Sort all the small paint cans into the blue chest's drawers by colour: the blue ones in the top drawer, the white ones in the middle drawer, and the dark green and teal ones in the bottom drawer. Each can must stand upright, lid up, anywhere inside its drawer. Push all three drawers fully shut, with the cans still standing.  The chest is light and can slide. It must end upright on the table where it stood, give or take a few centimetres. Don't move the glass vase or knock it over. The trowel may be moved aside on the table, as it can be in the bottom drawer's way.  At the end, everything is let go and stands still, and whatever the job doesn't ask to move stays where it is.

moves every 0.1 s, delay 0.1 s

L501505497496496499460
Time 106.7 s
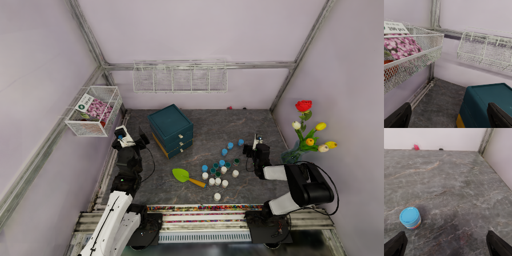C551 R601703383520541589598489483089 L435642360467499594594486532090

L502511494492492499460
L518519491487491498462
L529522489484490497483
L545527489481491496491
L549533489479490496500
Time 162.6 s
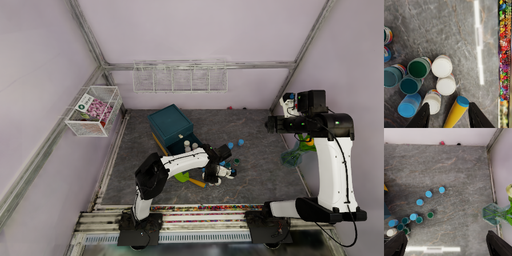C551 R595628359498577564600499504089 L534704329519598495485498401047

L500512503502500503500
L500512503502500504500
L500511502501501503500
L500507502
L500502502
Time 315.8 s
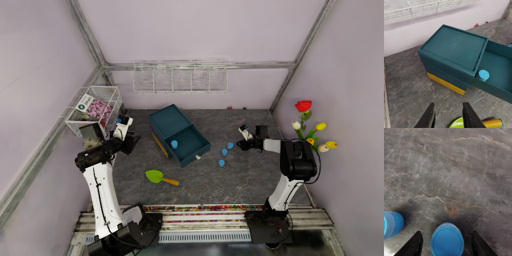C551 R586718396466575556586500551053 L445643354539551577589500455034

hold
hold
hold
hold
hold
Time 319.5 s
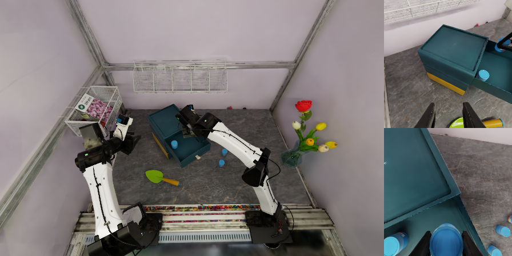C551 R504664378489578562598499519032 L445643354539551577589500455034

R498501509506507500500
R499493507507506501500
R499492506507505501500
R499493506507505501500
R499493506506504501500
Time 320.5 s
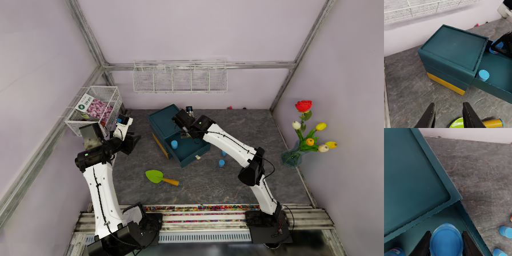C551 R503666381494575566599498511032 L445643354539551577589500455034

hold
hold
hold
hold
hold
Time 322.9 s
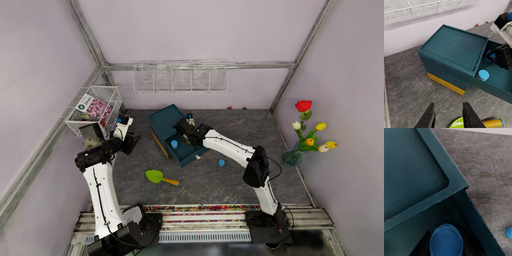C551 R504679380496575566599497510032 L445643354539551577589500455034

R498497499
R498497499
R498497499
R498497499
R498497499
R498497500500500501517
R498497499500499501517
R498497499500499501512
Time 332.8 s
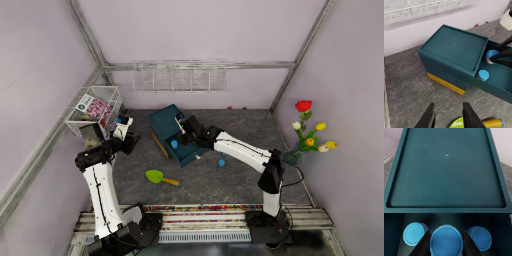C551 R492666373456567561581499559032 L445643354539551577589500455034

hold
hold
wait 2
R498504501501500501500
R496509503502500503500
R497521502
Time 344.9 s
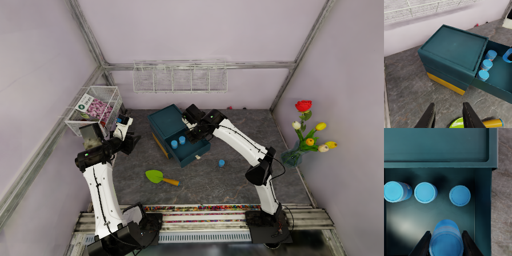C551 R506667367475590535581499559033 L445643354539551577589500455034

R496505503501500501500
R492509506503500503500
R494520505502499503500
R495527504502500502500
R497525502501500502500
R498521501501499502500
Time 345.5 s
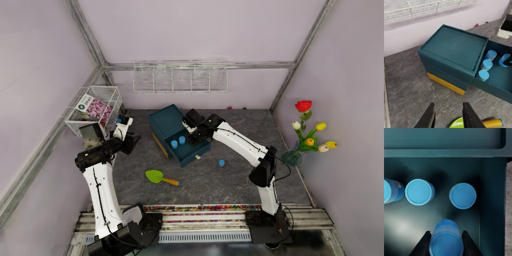C551 R507675366476591535581499559033 L445643354539551577589500455034

R498511502501499502500
R498503501501499501500
R496497501
R498498500
R499498500
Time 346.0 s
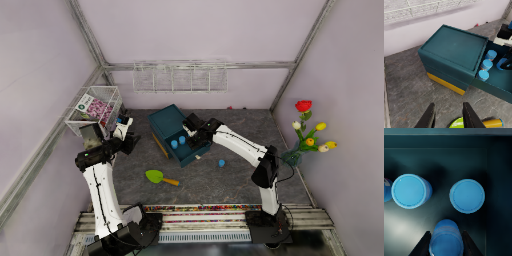C551 R507680366476591535581499559033 L445643354539551577589500455034

R499498501
R499498501
R499498501
R498499500500499501516
R498498500500499501516
R498499500500500501512
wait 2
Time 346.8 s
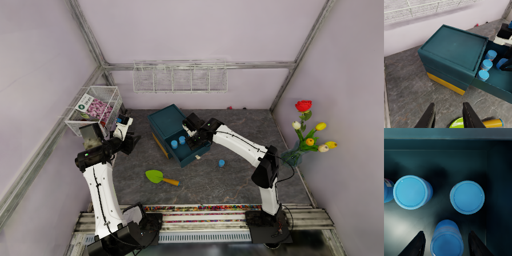C551 R506679367476590535581499559048 L445643354539551577589500455034

hold
R501493499
R501486499
R502475499
R503470498
R508476494498501497506
R512491490497502494506
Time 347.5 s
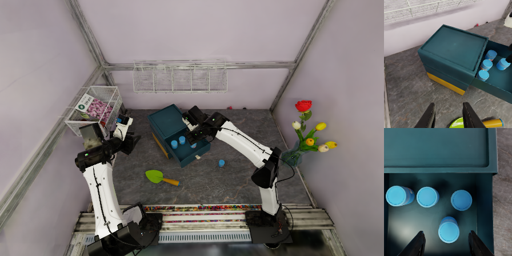C551 R505664368469586540580502559049 L445643354539551577589500455034

R520500480496503493500
R526491474499503495500
R539485472501503498500
R550483473503503500500
R561499484502503500500
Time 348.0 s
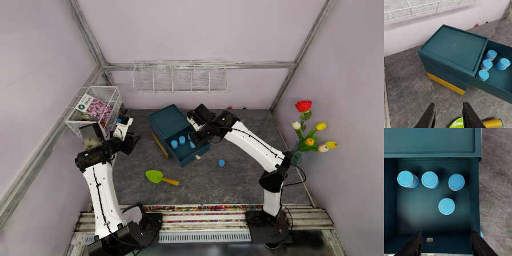C551 R513657359470587540581501559053 L445643354539551577589500455034

R564516496
R558538509503500500500
R547550513504496501500
R528562515507491503500
R514565519510489506500
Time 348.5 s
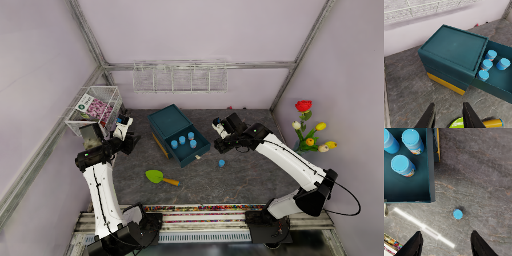C551 R541666356472586543583499555053 L445643354539551577589500455034

R504571518511488506500
R501571517511488506500
R499563514508491505500
R500555511506493504500
R499541507503496503500
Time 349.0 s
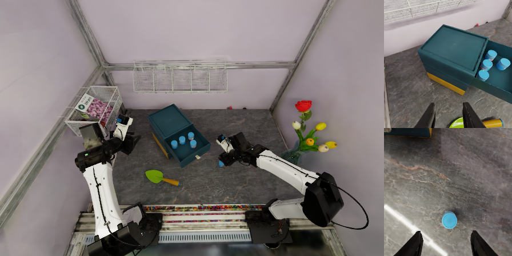C551 R549696357466584543577499563053 L445643354539551577589500455034

R501537501499498500500
R501526499
R501518499
R501515499
R502515497497499499500
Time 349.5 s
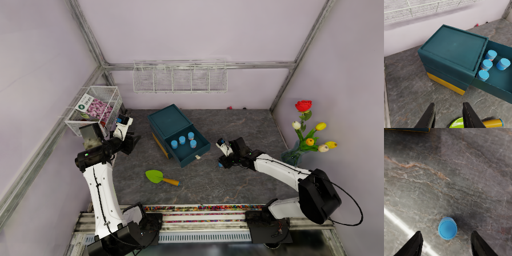C551 R549703358464581545576498565053 L445643354539551577589500455034

R503516496496499499500
R503515496496500498500
R501509497497500499500
R500503499
hold
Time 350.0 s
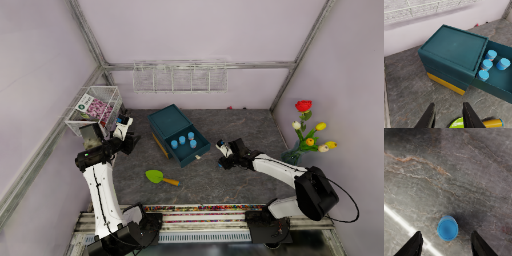C551 R549707358464583542576499565053 L445643354539551577589500455034

hold
R498505503502500501500
R497510507503500502500
R497520506503500502500
R498525506
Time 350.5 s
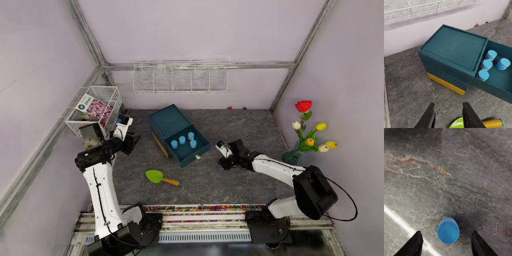C551 R549709358464583543576499565053 L445643354539551577589500455034

R499524504502500501500
R500521503501500500500
R500511503
R500504503501500500500
R500499503
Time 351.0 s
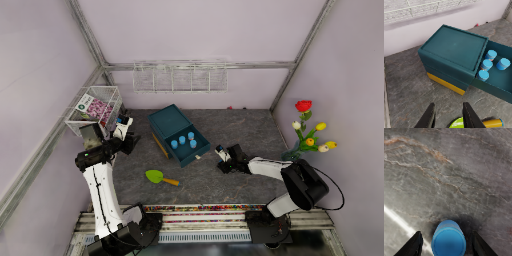C551 R549719357464584542576500565053 L445643354539551577589500455034

R500499502
R500499502
R500499502
R500499502
R500499502
R500499502500500500473
R500499501500500500473
R500499501500500500484
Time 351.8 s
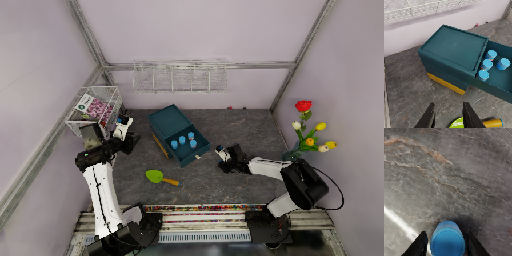C551 R550719357464583542576499565037 L445643354539551577589500455034

R499499501500500500495
R499498501500500500495
R499498501500500500495
R499490502501500500505
R498482503501501501500
R498460503502502501500
R499440502503504502500
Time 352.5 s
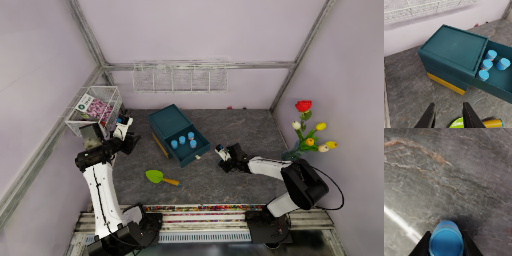C551 R549718358465584541576500566032 L445643354539551577589500455034

R501424492501507501500
R505422480498510498500
R504426470496511497500
R503429467496512497500
R497431472496513496500
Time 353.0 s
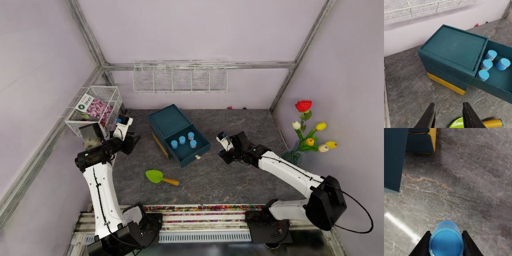C551 R545686357463579548579500562032 L445643354539551577589500455034

R490430477497513496500
R474437486495510495500
R461450493493508493500
R447475502491506491500
R439491506491504491500
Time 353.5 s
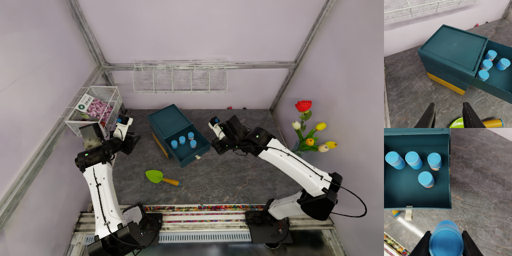C551 R529655353464579549582501558032 L445643354539551577589500455034

R436511511495502494500
R435522515499501497500
R445530514
R450528514502501499500
R465519511503501500500
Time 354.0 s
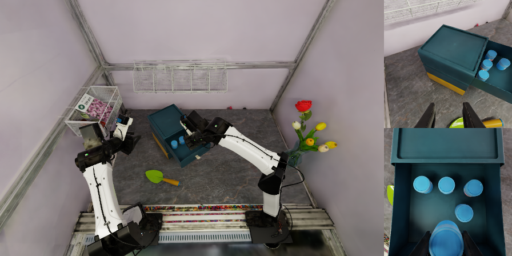C551 R501662358468585542580500560032 L445643354539551577589500455034

R477511508504501501500
R489501504504502501500
R494495503504503502500
R495495502504503501500
R496496502503502501500
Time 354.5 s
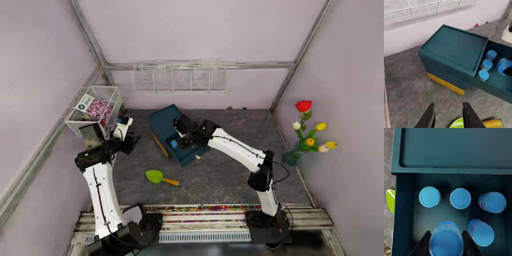C551 R494668360468585542579500561032 L445643354539551577589500455034

R496496502503502501500
R497497502503502501500
R497498502503502501500
R498499501
hold
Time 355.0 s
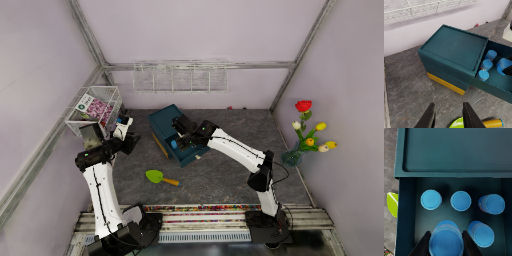C551 R493667360468584544580499560032 L445643354539551577589500455034

hold
R502502500
R502502499
R502502499
R502501499
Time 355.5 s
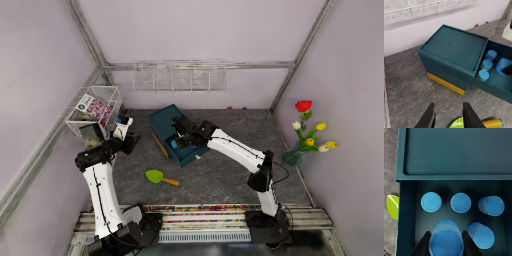C551 R493667361468583546581499559032 L445643354539551577589500455034

hold
hold
R501498500
R501498500
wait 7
R497503500501499502500
R495508502502499504500
R496518502502500504500
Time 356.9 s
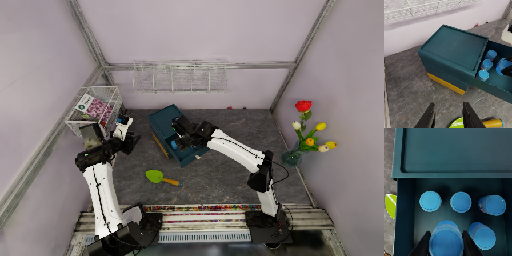C551 R493669360469584545581498559032 L445643354539551577589500455034

R495521502502500504500
R496516501502499504500
R497512501502499504500
R497502501502500504500
R498498499501499503500
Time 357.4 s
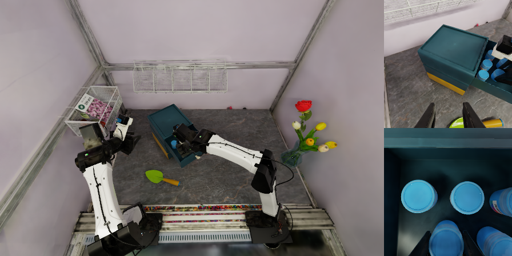C551 R494680360470584545581498559032 L445643354539551577589500455034

R498498499
R499498500
R499498499
R499498499
R499498498
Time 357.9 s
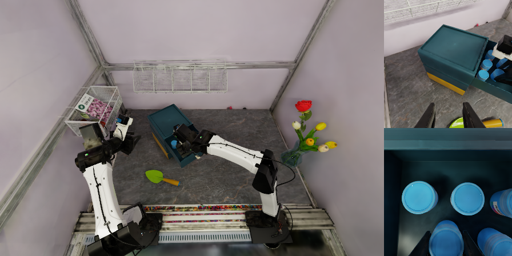C551 R494680360469584545581498559032 L445643354539551577589500455034

R500498499
R500498499500500500517
R500498500500500500517
R500498500500500500511
hold
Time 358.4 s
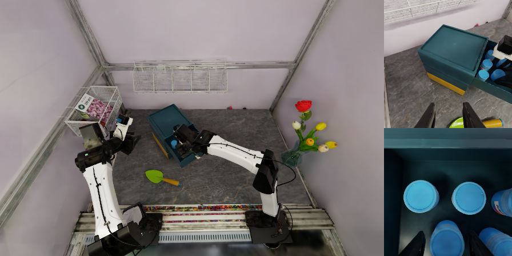C551 R494680360468584545580499559048 L445643354539551577589500455034

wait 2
R502493498
R504487496
R508470492
R511456489501501500500
R512441487509500506486
R514435485516500512486
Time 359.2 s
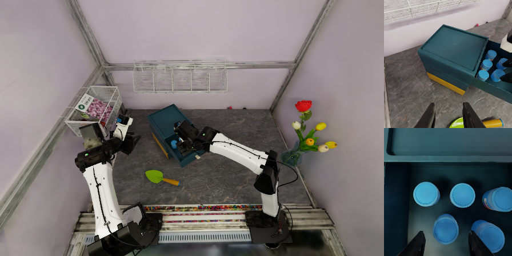C551 R495671359466582546580500560045 L445643354539551577589500455034

R524445479523501517492
R528455479527503521500
R531485477526505520500
R529503478524506519500
R524522481519505514500
